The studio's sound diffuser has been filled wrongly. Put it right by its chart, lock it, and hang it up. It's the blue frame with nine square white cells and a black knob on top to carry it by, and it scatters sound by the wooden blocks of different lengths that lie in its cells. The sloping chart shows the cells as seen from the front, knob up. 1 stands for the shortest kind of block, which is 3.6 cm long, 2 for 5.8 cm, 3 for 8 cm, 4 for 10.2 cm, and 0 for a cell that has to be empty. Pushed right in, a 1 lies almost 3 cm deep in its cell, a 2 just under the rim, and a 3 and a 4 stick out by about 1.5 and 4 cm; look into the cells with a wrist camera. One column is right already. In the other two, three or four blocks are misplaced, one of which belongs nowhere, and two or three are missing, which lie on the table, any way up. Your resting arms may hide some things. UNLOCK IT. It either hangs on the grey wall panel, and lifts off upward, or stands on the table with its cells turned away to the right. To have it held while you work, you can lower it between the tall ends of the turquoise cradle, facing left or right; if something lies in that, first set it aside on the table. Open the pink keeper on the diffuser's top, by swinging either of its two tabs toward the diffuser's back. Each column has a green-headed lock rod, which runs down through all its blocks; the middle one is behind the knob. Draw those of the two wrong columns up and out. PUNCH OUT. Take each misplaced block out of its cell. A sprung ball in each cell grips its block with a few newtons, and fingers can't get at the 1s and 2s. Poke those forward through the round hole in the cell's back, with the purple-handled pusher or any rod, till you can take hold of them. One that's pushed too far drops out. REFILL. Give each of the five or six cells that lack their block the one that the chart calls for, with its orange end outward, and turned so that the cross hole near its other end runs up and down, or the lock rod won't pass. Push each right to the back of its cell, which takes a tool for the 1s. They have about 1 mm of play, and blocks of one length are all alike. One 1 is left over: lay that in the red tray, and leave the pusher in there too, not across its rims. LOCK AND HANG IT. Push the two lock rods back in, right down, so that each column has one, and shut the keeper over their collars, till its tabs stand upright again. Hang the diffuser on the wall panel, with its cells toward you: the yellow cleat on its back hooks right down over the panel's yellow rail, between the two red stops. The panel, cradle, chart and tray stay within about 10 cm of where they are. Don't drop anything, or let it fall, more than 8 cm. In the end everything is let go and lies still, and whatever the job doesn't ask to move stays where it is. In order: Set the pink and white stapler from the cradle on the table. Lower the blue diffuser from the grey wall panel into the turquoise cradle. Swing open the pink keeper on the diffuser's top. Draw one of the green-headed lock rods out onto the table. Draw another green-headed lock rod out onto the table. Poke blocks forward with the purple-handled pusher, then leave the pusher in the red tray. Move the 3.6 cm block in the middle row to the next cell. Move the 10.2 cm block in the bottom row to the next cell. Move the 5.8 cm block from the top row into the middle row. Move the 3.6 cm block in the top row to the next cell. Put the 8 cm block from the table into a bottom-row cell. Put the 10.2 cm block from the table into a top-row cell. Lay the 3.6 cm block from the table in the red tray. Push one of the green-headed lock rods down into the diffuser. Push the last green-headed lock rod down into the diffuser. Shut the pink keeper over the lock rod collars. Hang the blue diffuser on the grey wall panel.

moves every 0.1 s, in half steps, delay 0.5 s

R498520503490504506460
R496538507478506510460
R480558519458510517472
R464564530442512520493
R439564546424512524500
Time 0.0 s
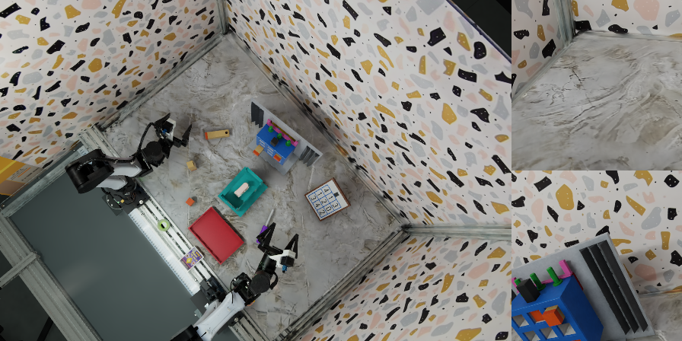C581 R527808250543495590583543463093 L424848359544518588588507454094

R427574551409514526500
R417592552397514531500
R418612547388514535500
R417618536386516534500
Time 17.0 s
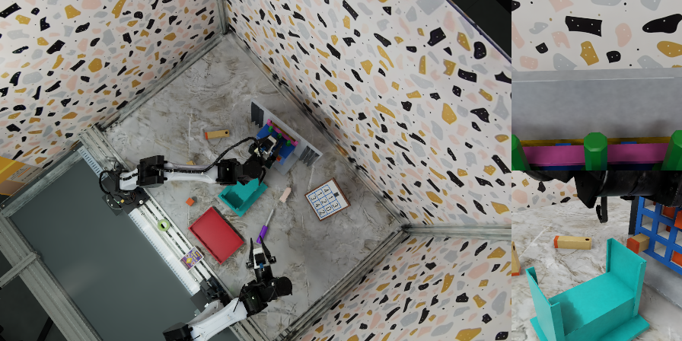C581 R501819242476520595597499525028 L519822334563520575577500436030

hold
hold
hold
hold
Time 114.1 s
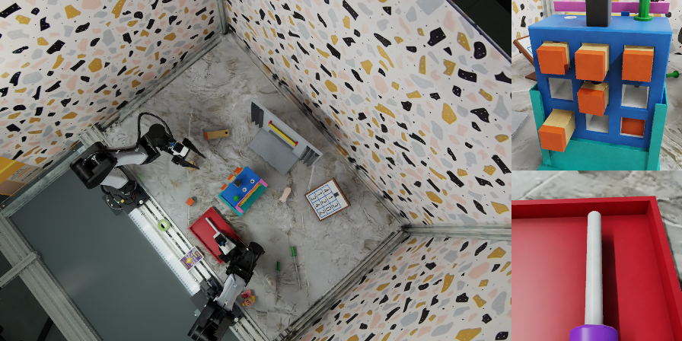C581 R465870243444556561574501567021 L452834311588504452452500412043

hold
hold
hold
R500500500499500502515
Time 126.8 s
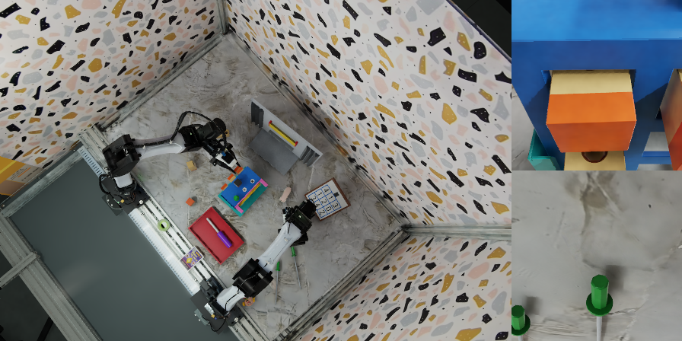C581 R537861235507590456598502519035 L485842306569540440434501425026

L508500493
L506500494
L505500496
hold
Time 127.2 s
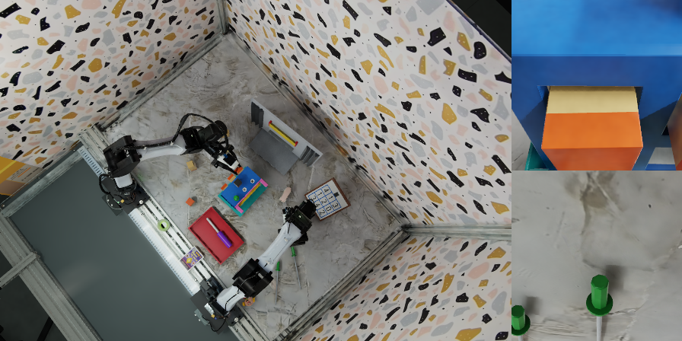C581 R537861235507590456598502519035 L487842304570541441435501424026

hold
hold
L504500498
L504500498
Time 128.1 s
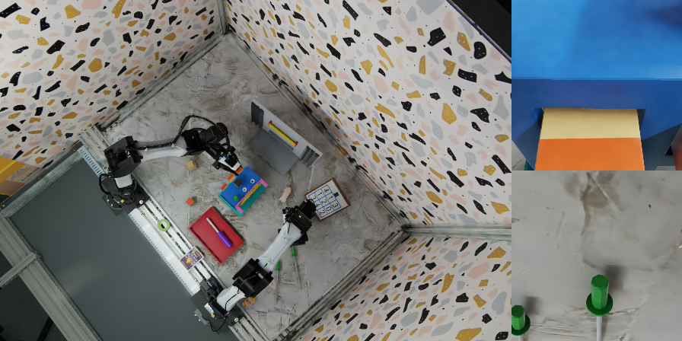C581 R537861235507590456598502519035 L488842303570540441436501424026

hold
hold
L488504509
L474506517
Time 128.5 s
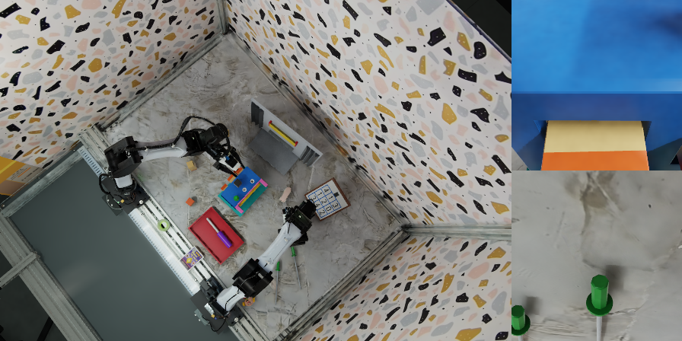C581 R537861235507590456598502519035 L489842303571539441436502424039

L459508527502504501505
L447512536
L441522542
L441528538501504503500
L451524525
L461520517
L469518510498504503500
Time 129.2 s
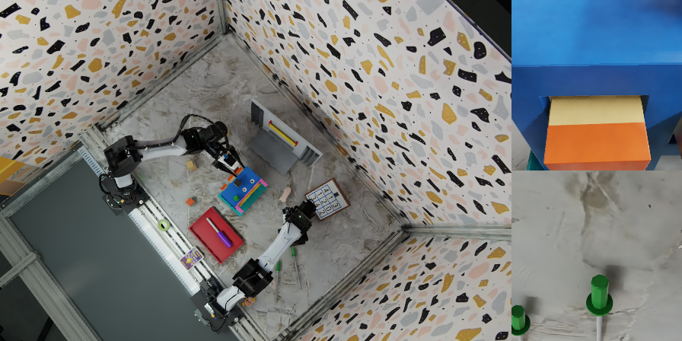C581 R537861235507590456598502519035 L486843306570540441435502424044

L475518507497502505500
L479516504494502506500
L483514502494500506500
L484512500495500504500
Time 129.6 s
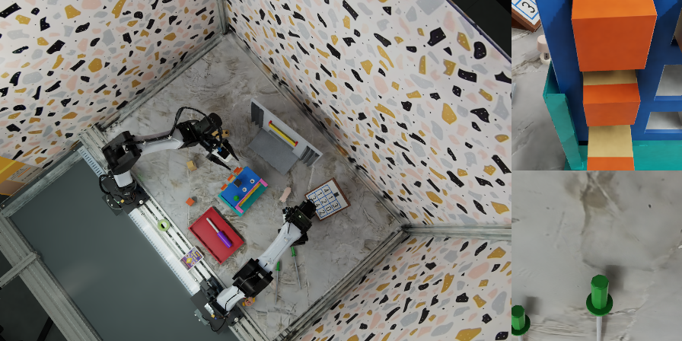C581 R537861235507590456598502519035 L480846312570541441435504424044

L486510501
L486510501495500504500
L486508501
L488508500
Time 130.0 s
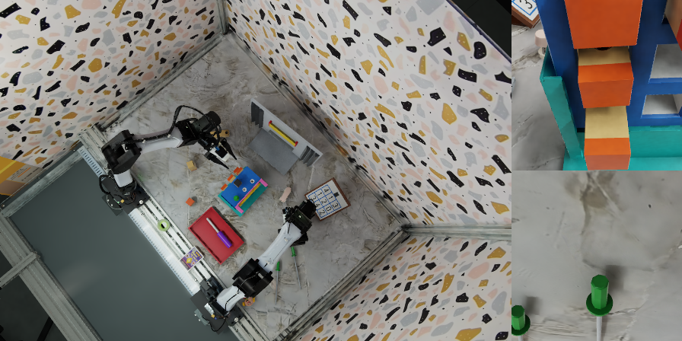C581 R537861235507590456598502519035 L479847313569541441434504425044

L491506499
L495502497
hold
hold
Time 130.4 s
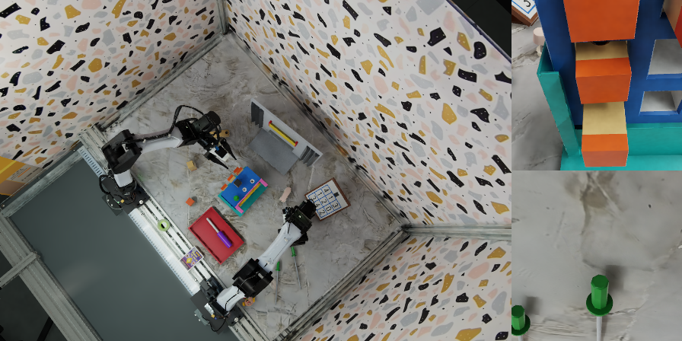C581 R537861235507590456598502519035 L478848313569541441434503425044

hold
hold
hold
L512502495
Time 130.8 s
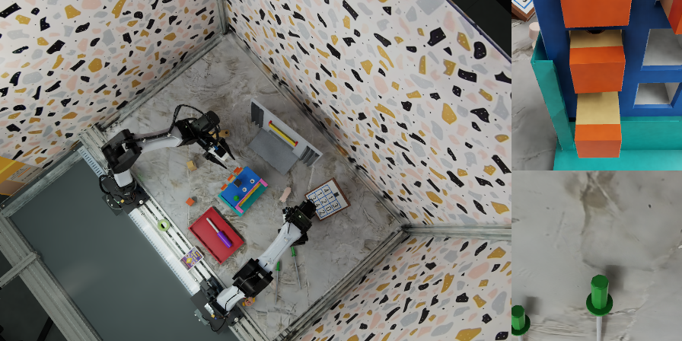C581 R537861235507590456598502519035 L477848313569541440434501425044

L523504488
L534512478
L543520469
L541522468
L536522477
L530518487503494502500
L527516493503494502500
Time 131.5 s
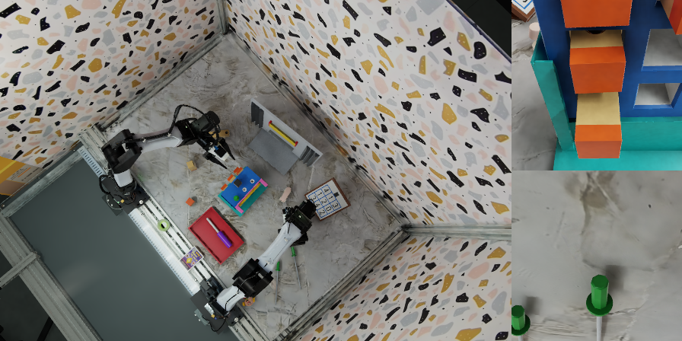C581 R537861235507590456598502519035 L478849312569540440434501425044

L523516492503496502500
L520514493
L517510498
L516508500503496502500
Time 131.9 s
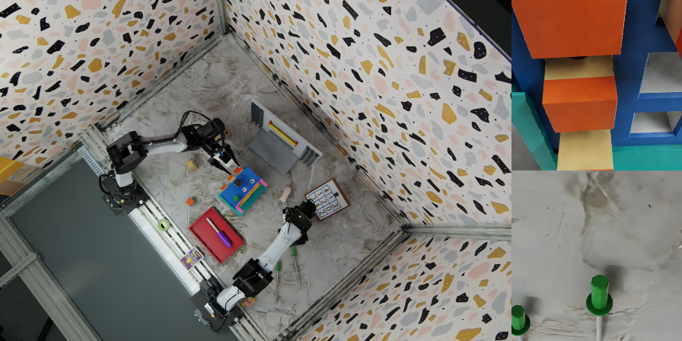C581 R537861235507590456598502519035 L482851307567540438432500427044

L513508501503496502500
L513506501503496502500
L513506501503496502500
L513506501503496502500
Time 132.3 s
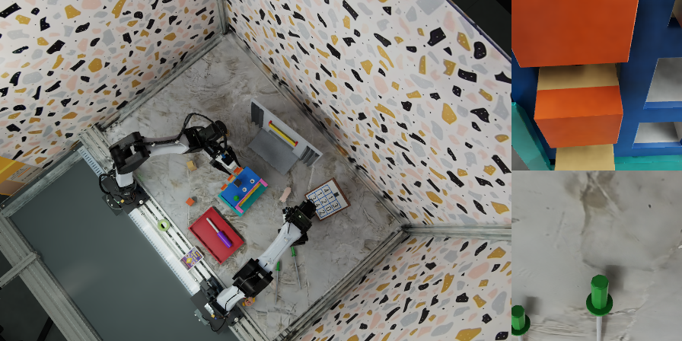C581 R537861235507590456598502519035 L484852306567540437432500427044

L512504502
L511500504
L509494505
L507492504
L503492502
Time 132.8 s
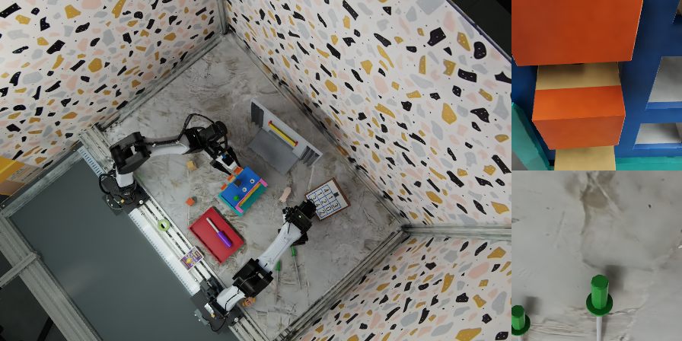C581 R537861235507590456598502519035 L484853305567541438432499426044

L502496501
hold
hold
L498498499500500500460
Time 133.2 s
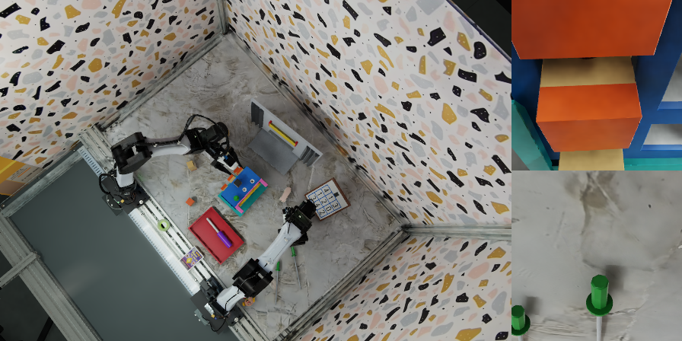C581 R537861235507590456598502519035 L485854306568542439433500425044

L498498499500500500460
L498498499500500500476
L498500499500500500475
L498500499500500500475
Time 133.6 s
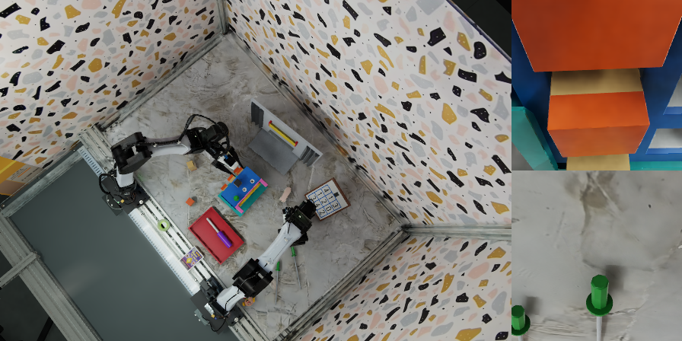C581 R537861235507590456598502519035 L485854306568542440433500425044

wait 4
L490500506
L481500512
L472502521
L460502526
L452504532
L448504535
L450504536
L450504536
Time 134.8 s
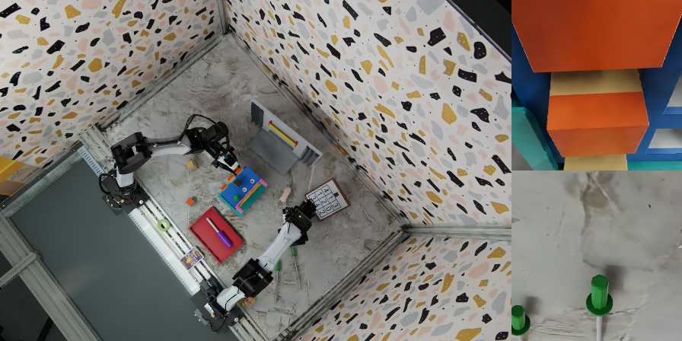C581 R537861235507590456598502519035 L485854306568542439433501426026

L448504530
L446504529501502503490
L436504535
L426504541
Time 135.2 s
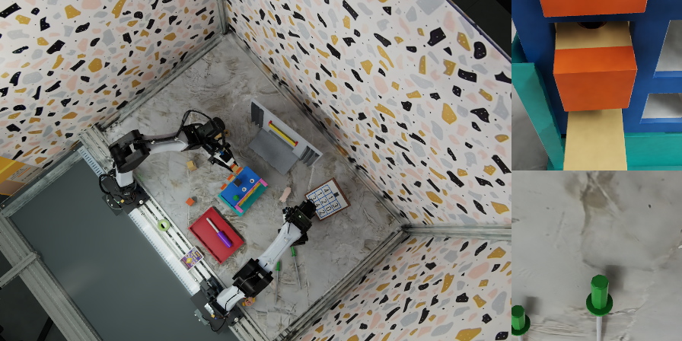C581 R537861235507590456598502519035 L480854311568541439433501426026

L428496542
L435480537497504501490
L459452520497504498490
L475434511496504495490
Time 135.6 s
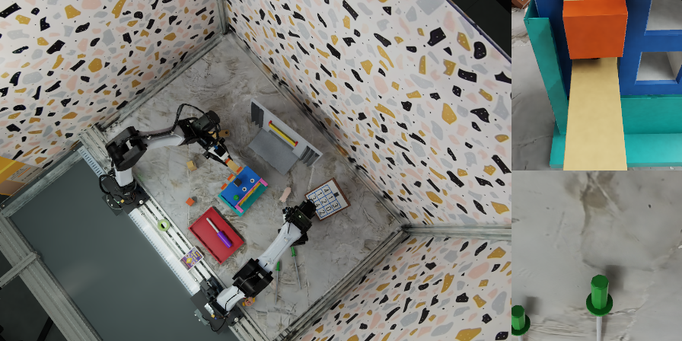C581 R537861235507590456598502519035 L475854316568541439433501426026

L491426495494504494490
L504420489495502493490
L516434479495502493490
L526450471494500494490
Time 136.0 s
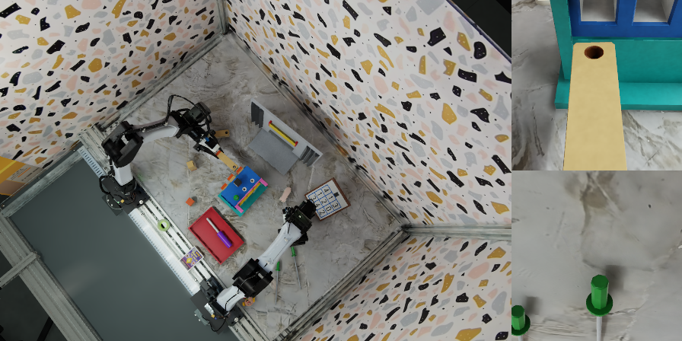C581 R537861235507590456598502519035 L466855325568545442435499424026

L527466465493502496490
L522474469493502496490
L515478478495500497490
L510482483
